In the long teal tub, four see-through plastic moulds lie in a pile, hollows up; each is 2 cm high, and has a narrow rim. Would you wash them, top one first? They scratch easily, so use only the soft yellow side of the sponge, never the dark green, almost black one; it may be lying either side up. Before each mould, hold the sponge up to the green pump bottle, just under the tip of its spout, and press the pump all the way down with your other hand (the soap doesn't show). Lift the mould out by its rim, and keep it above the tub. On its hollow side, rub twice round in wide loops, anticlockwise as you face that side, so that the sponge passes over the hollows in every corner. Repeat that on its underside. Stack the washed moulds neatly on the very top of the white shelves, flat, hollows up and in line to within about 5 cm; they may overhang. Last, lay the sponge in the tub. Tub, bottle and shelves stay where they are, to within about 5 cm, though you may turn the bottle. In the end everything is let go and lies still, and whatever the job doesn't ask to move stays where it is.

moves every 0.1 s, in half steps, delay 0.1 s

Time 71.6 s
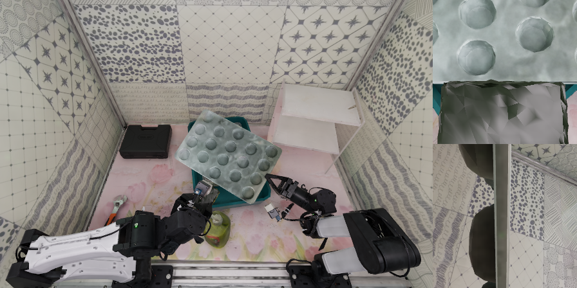C550 R546666353417484554489410457004 L493653323539548579585513449051

R500498500481496512497 L479502493501494504500
R500498500461492526498 L482500498501496504500
R500498500425484548497 L483502502501496504500
R500498500398480566497 L485500503
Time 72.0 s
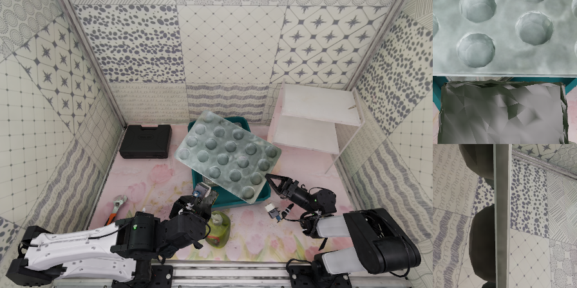C550 R546666353417484554496406466003 L492653322539548579585513450051

R498498500381476579498 L485500503
R498498500371474585498 L487500503
R500498498366472588498 L489500502
R499498498364470589498 L491500502
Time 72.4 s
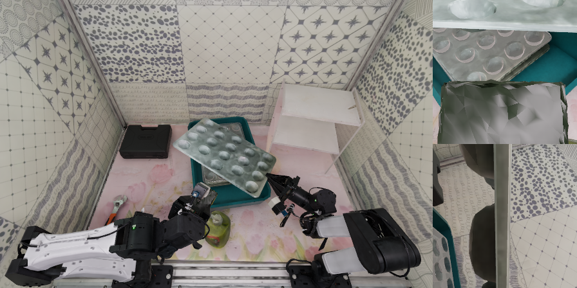C550 R546666353418484555530406519003 L491653322538548579586514450051

R499498498362470589498 L496500501
R499498498362470589498
R499498498361468591497
R499502498360468590497
